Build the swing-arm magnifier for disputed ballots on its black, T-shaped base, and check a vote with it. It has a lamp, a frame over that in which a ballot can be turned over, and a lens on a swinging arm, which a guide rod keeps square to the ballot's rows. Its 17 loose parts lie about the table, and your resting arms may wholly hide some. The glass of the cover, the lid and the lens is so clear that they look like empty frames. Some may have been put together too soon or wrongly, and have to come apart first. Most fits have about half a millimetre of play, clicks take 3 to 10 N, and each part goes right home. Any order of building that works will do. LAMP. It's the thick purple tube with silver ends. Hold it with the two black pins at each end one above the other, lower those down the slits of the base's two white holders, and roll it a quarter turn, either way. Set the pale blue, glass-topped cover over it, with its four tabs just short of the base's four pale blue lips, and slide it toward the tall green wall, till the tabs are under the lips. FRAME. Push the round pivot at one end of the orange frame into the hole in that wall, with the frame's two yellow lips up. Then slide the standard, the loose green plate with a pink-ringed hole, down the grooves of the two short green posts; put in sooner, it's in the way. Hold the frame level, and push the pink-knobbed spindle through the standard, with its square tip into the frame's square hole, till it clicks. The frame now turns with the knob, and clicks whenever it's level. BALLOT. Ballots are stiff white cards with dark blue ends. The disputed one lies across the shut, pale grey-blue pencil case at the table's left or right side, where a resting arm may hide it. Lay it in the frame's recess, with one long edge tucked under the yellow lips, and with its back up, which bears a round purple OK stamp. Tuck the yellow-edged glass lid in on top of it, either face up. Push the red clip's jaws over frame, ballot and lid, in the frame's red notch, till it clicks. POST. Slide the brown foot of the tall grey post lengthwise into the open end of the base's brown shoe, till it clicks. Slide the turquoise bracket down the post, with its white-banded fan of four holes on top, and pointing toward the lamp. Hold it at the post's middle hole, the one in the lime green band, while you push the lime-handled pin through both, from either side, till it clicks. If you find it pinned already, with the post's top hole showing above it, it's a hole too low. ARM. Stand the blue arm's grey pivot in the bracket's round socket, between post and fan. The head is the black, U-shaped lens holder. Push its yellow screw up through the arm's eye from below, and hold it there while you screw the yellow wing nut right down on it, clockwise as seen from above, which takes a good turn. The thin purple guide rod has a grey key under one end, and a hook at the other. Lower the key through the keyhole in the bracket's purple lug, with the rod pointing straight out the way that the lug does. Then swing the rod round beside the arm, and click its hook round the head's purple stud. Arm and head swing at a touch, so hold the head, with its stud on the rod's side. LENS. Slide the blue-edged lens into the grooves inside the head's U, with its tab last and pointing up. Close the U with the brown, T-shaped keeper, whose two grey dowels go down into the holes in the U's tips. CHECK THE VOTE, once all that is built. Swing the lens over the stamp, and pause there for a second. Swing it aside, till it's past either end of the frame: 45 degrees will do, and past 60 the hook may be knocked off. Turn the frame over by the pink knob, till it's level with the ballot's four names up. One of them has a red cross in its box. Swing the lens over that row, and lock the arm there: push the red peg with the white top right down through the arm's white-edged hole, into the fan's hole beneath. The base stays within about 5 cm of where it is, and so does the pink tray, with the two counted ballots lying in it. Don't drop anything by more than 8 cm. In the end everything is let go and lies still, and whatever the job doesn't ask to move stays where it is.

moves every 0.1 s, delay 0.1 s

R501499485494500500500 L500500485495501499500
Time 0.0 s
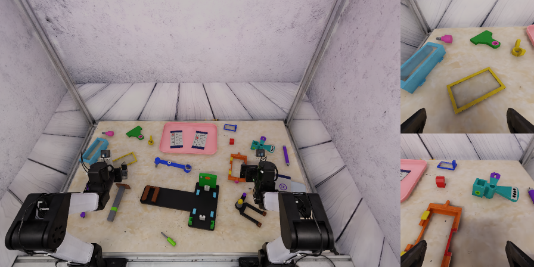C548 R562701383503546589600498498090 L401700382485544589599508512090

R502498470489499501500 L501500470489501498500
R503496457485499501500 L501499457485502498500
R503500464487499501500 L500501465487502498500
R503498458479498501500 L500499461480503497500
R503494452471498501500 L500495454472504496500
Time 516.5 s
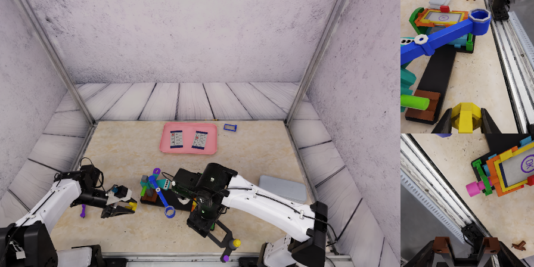C548 R506669307496600497556504583068 L440687326582557499498501400029

R489503486500472496490
R489504486500472496490
R489504485501472496490
R489504484501471496490
R489504485501471496490
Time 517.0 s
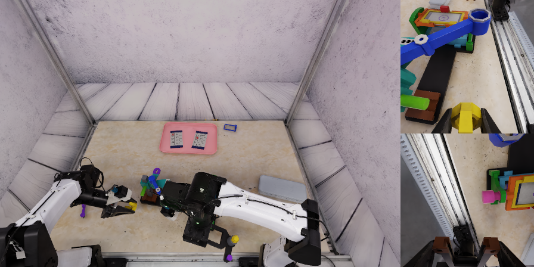C548 R500669301498600499524502597068 L440687326582557499498501400029

R489504486501472496490
R489505486501472495490
R489505485501471495490
R489505485501471495490
R489505486501471495490
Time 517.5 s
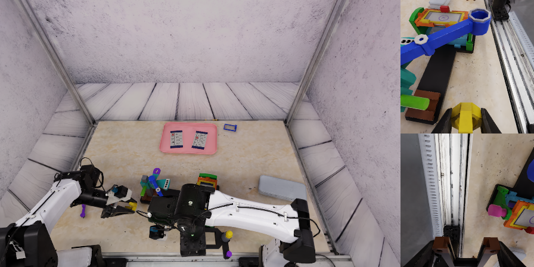C548 R495669295499600501489499599068 L440687326582557499498501400029

R489505487501471495490
R489506487501471495490
R490506487501471495490
R489507488502471495490
R488507489502471495490
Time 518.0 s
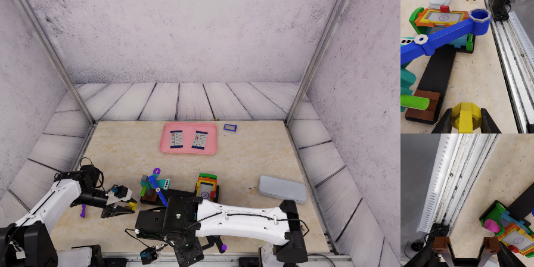C548 R490670290500600503456498590068 L440687326582557499498501400029

R486508489502471495490
R485509490502471495490
R484510489501471496490
R483510489501471496490
R482511488502470497490
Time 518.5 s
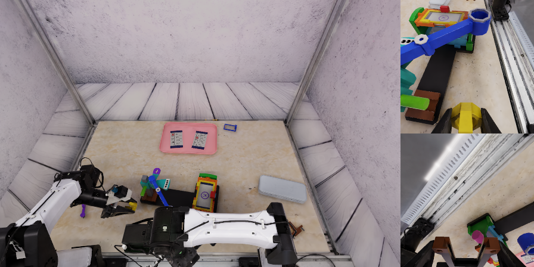C548 R484672286501600505429497570068 L440687326582557499498501400029

R481512488502470497490
R480514487502470497490
R478515487502471498490
R478520487501471498490
R477524486501470498490
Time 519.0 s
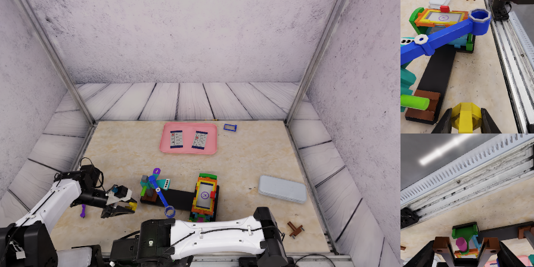C548 R480675281504600508409500541068 L440687326582557499498501400029

R473534488501477503490
R468544490500484507490
R465545491500490511490
R464545499499495512490
R465545506499497512490
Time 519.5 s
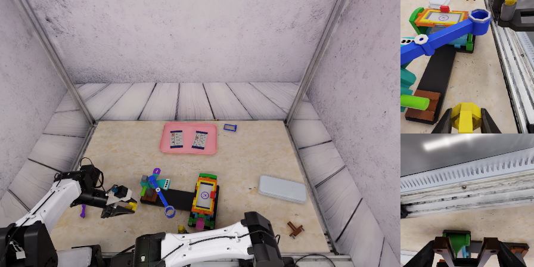C548 R480686279509599510402507520068 L440687326582557499498501400029

R469547511499499510490
R470539511500500509490
R469526517500500508490
R469515520500499508490
R472510523500499507490
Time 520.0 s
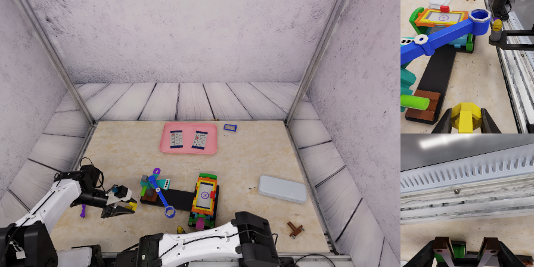C548 R478697283510599510402507519068 L440687326582557499498501400029

R472507522500499507490
R473506518500498507490
R477508511500498506490
R478508509500498506490
R478508508500499506490
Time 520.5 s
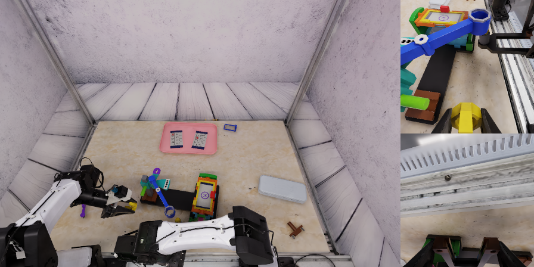C548 R476697289509599510402507519068 L440687326582557499498501400029

R476508510500499506490
R475508511500500507490
R476508512500500507490
R477508510501500506490
R478508507501499506490
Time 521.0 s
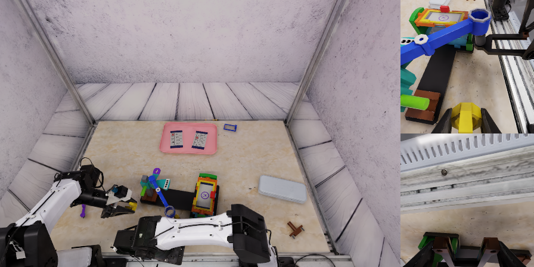C548 R475696292509599509402507519068 L440687326582557499498501400029

R478509504501499506490
R480509504500499506490
R480509503500500506490
R480509504500500507490
R480508503501500507490
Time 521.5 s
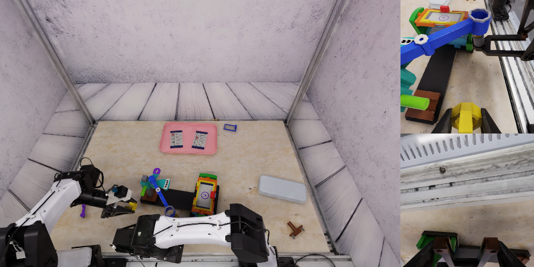C548 R474697293510599510402508518068 L440687326582557499498501400029

R482505503501500507490
R486503501500500506490
R490502501500500505490
R494501501500500503490
R497501500
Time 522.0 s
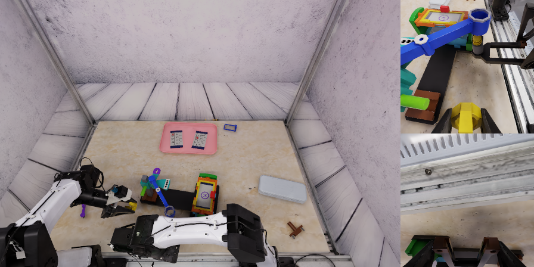C548 R469698293504599510402502518068 L440687326582557499498501400029

hold
hold
R502500500
R502500500
R502500500
R502500500
R502500500
R502500500
R502500500
R502500500
R502500500
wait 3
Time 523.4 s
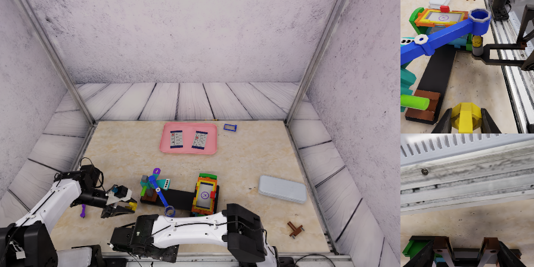C548 R469698294503599510402502518068 L440687326582557499498501400029

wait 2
R501497498502500500490
R501494497503500499490
R501492498506500499490
R499489500508500500490
R497490502512500499490
R498491504515500499490
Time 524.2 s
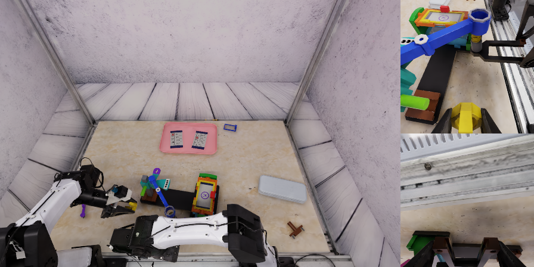C548 R470697294506599515402503518068 L440687326582557499498501400029

R498493504513501499490
R499495503509501500490
R498496502505501500490
R497496500503501501490
R497496499
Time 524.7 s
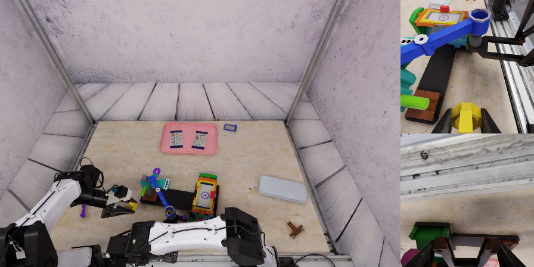C548 R470696296508597525402503517068 L440687326582557499498501400029

R497497498
R497497498
R498498498
hold
hold
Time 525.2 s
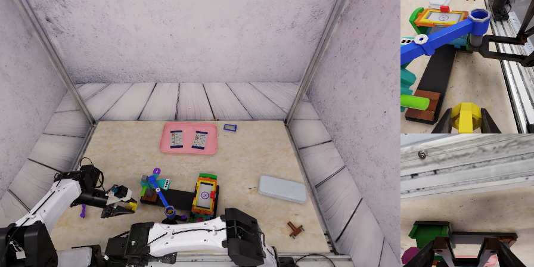C548 R469695296507596526402502518068 L440687326582557499498501400029

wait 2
R501498500
R502495500
R501493500
R501491500
R500491499
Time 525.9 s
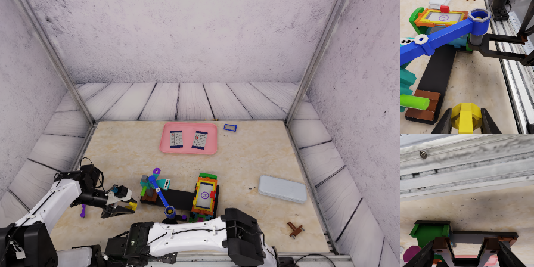C548 R470694296507596526402502518068 L440687326582557499498501400029

R501492499
R501494499
R501496500
R501498500
hold
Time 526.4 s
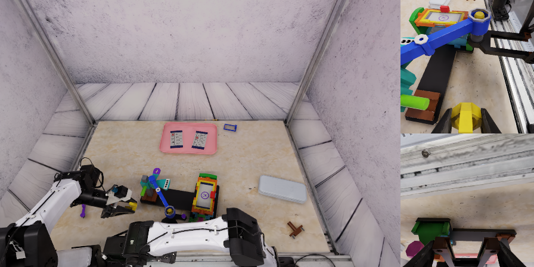C548 R469692295507596526402502518068 L440687326582557499498501400029

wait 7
R501497500
R502496500500500499490
R502494500
R501491500
R500491500
R500491500
R500492500
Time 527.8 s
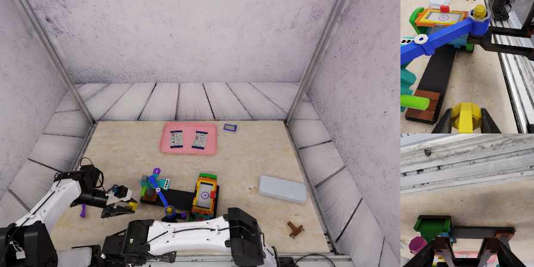C548 R470689295507596527402502518068 L440687326582557499498501400029

R500493500500500500490
R500496500
hold
hold
hold
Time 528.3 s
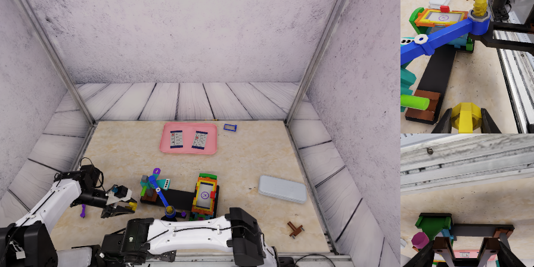C548 R470687295507596527402502518068 L440687326582557499498501400029

hold
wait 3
L500489497494498502490
L501478495488496504490
L503472496481493507490
L506474495476491509490
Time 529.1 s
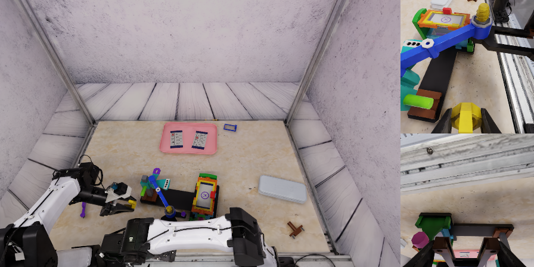C548 R470687295507596527402502518068 L441683327581559499500498400029

L507476493472489510490
L507477493470486512490
L507478493470484513490
L508479492471483514490
L507483491472483515490
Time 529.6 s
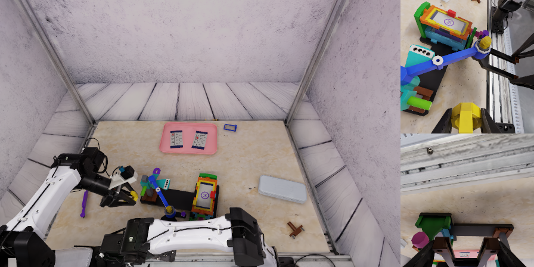C548 R470687295507596527402502518068 L445671327575566491513473405029

L506487492474482515490
L505491494475482515490
L504493495477481516490
L504494496479481516490
L505495496480480517490
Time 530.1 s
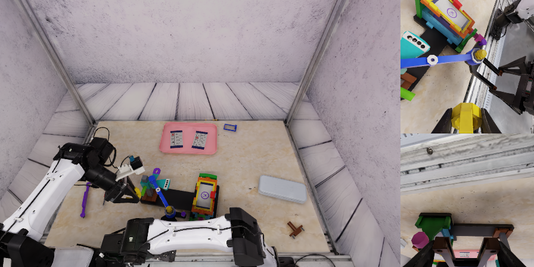C548 R470687295507596527402502518068 L448664325566573484535452420029

L504497496482479517490
L504498498483479517490
L504499499484478517490
L504500500485477517490
L505501501486477517490
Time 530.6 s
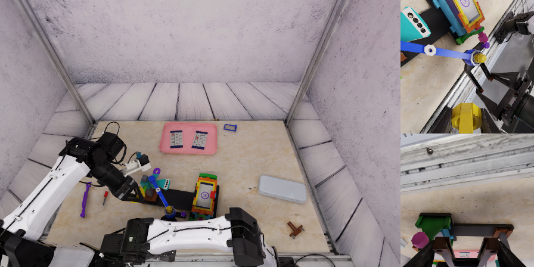C548 R470687295507596527402502518068 L452662323556581481559445441029

L505501502488476517490
L506502504489475517490
L506502504491475517490
L506503505492474517490
L506503505493473516490
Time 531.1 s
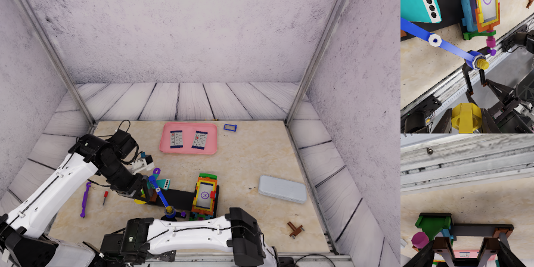C548 R470687295507596527402502518068 L456661322546587480580450466029

L506503506494472516490
L507503506495472515490
L509502507497472514490
L509502507498472514490
L510502508499471513490
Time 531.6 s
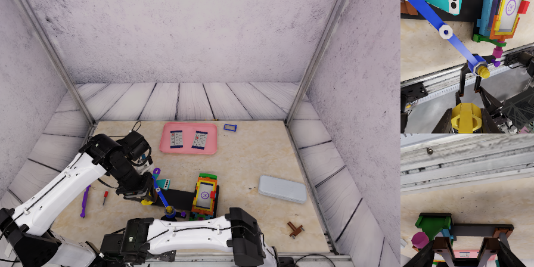C548 R470687295507596527402502518068 L460662321535592483593464495029

L510502510500470512490
L510503510501469512490
L511502510502469511490
L512502510503469510490
L512503510503469509490
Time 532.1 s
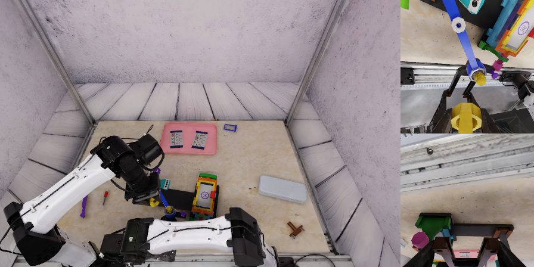C548 R470687295507596527402502518068 L464662320526596487594478526029

L511504510504469509490
L511504510505469509490
L511505510505469508490
L511505510506469508490
L512506510506469507490
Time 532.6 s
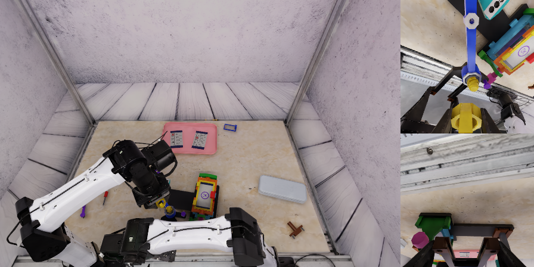C548 R470687295507596527402502518068 L469663319518598494583488555029

L512507509507470506490
L510509508507474506490
L507510508507478505490
L506510508506482504490
L504510508506485504490
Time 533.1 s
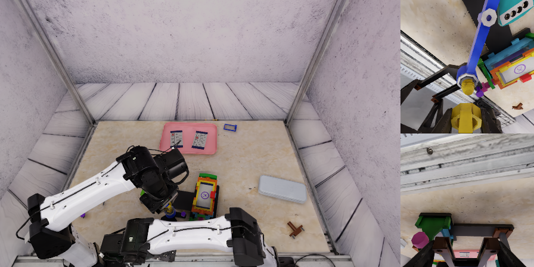C548 R470687295507596527402502518068 L473666319512599500565492575029

L502512507503490506490
L500514505501495509490
L498515504499498510490
L497510503500499508490
L496503503501499506490
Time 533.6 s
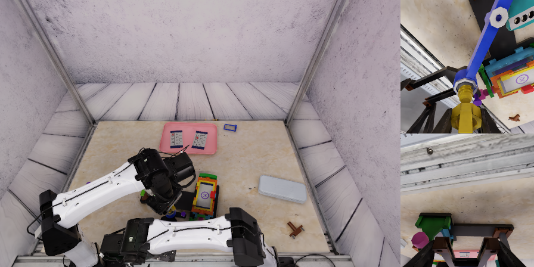C548 R470687295507596527402502518068 L475670319505600499559498581029

L496500503502500504490
L496499503503500503490
L496501503503500503490
L496501503503499503490
L496501503502499503490
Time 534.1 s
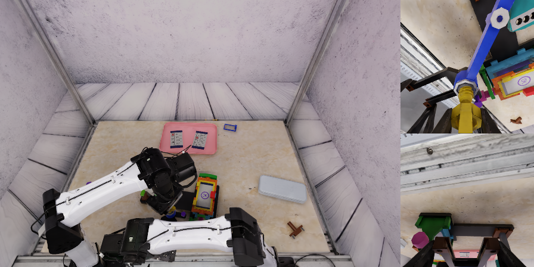C548 R470687295507596527402502518068 L475670319503600499559499581029

L497501502
L498501502
hold
hold
hold
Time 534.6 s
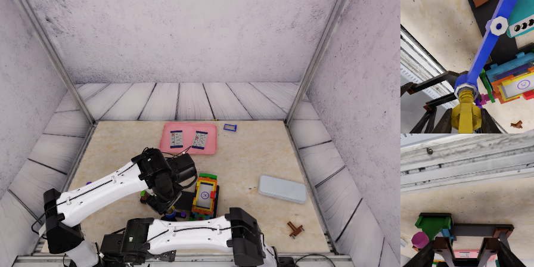C548 R470687295507596527402502518068 L474671320501600501559499581029

hold
L502502500501501499507
L503504501502501498500
L502506500503501499500
L502507499503501499500
L502506499503501498500
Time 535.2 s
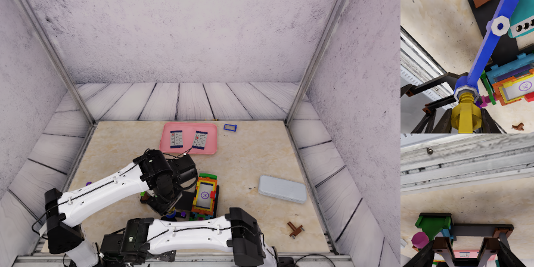C548 R470687295507596527402502518068 L474672320499600501559499581030

L502505500502500497500
L502504501501500497500
L501503501
hold
L502500500501500497500
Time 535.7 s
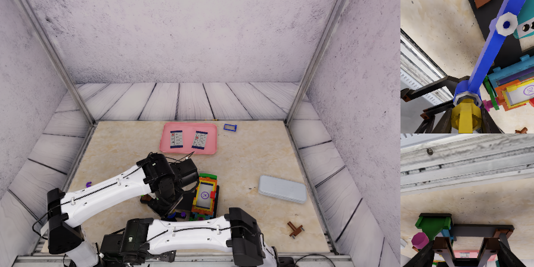C548 R469687295507596526402502518068 L474675319498600502559500580030

L502497500501500497500
L501497500501500497500
L501497500501500497500
L502497500501500497500
L501497500501500497500
L501498500
L501498500
hold
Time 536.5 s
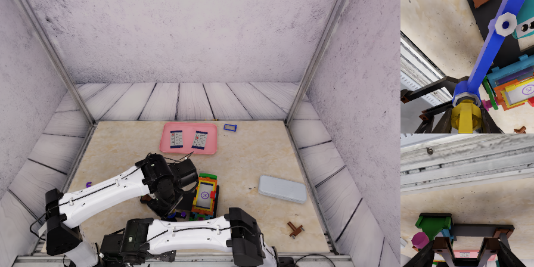C548 R470687295507596527402502518068 L474675320500600503559498580030

hold
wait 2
L501501499499518500500
L501502499500536501500
L501504500500552502500
L501505500500560502500
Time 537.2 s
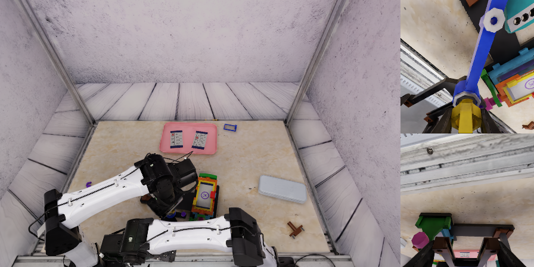C548 R470687295507596527402502518068 L474675320500600503572498570030

L501505500500564502500
L501506500500566502500
L501505500500567502500
L501504500500568502500
L501504500500568502500
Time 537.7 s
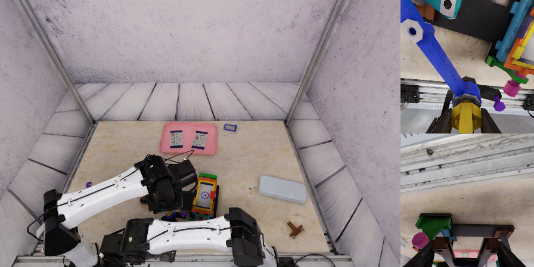C548 R470687295507596526402502519068 L474676320500600503600500504030

L502503500500568502500
L502503500500568503500
L502502500500568502500
L502504500500568502500
L502506500500568502500
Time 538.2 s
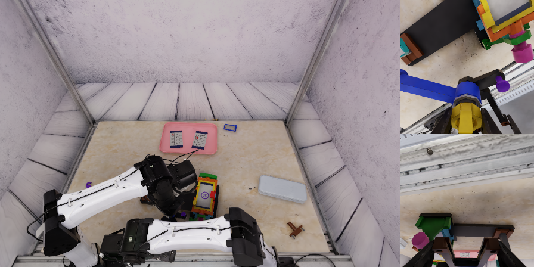C548 R470687295507596526402502519068 L474676320500600504573503432030

L502507499500568502500
L503505499500568502500
L503505500500568503500
L503504500499569503500
L503506500499568503500
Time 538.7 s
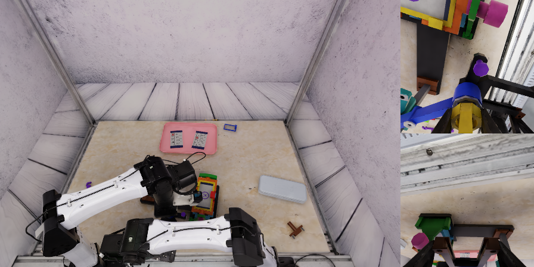C548 R469687295507596526402502519068 L473677320500600505504505400030

L503507500499568503500
L503507499499550502500
L503507499499533501500
L503506499498518501500
L503505499498511501500
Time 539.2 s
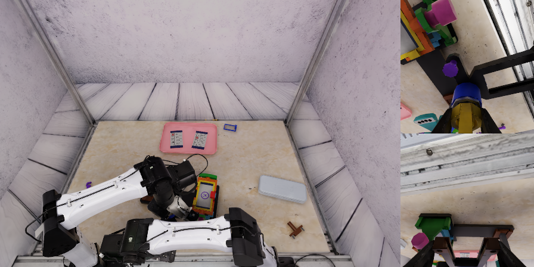C548 R469687295507596526402502519068 L474677320500600505447505416030

L500500500500500500500
L500500500500500500500
hold
hold
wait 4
L500500500500499500537
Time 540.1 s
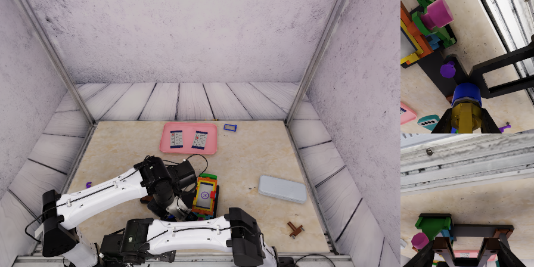C548 R469687295507596526402502519068 L474677320501600505443505418030

L500500500500500500537
L500500500500500500522
hold
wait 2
L500500500500477499500
L500500500499455498500
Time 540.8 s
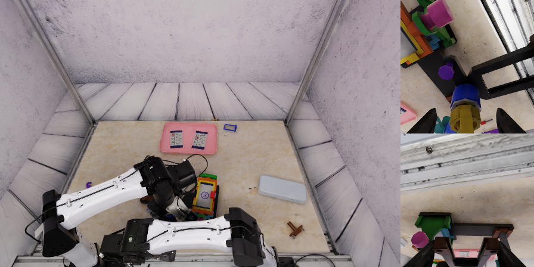C548 R469687296507596527402502518068 L474677320501600505444505417066

L500500500499436498500
L500500500499427498500
L500500500499422498500
L499500500498419498500
L499500500498418498500
